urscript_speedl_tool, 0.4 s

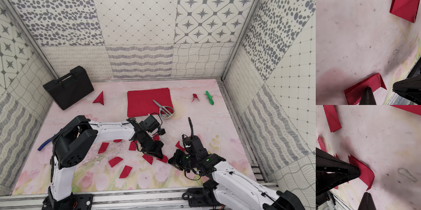R 61 762 257, -64 73 23, 69 68 -25, 0. L 17 779 286, 56 77 -31, 69 -64 -33, 0. Camera 794, 0 79 62, 100 0 0

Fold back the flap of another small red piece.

speedl(in_tool([0.003, -0.005, 0.023, 0.00, 0.00, 0.00]), a=5) # right
rq_move(255) # right
speedl(in_tool([-0.002, -0.003, 0.000, 0.02, -0.01, 0.00]), a=5) # left
rq_move(255) # left
